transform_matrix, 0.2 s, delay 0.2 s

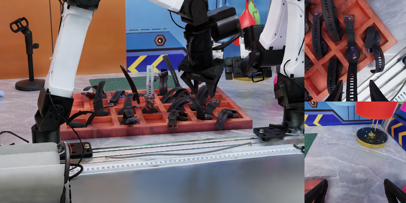R 374 -317 82, 91 -15 -40, -14 -99 4, 96. L 98 -96 108, 34 -22 -92, -66 -75 -6, 45. Camera -1071 299 471, 93 -21 -30, -22 -98 0
right matrix: 0.400 -0.143 0.905 0.374 -0.022 -0.989 -0.146 -0.317 0.916 0.038 -0.399 0.082; gripper: 0.096
left matrix: 0.670 -0.662 0.336 0.098 -0.627 -0.747 -0.222 -0.096 0.398 -0.062 -0.915 0.108; gripper: 0.045

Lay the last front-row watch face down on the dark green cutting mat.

right matrix: 0.400 -0.144 0.905 0.374 -0.022 -0.989 -0.148 -0.318 0.916 0.039 -0.398 0.082
left matrix: 0.607 -0.597 0.524 0.079 -0.468 -0.802 -0.371 -0.140 0.642 -0.020 -0.766 0.138; gripper: 0.046
